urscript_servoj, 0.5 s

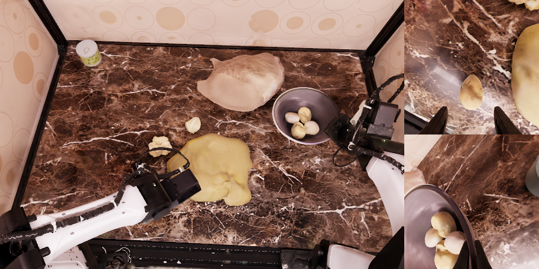R joints -9 78 50 -24 -9 31, 353 -366 134, 62 0 -78, -53 -74 -42, 8. L joints -59 87 50 -53 -16 -87, 168 126 62, 23 14 -96, 49 -87 0, 56. Camera -2 8 866, 42 -1 -91, -1 -100 0
servoj([-0.1598, 1.3556, 0.8641, -0.4108, -0.1520, 0.5448]) # right
rq_move(232) # right
servoj([-1.0316, 1.5147, 0.8809, -0.9290, -0.2711, -1.5152]) # left
rq_move(105) # left

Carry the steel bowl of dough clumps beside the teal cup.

servoj([-0.3679, 1.4584, 0.7857, -0.2848, -0.3816, 0.3286]) # right
rq_move(255) # right
rq_move(106) # left
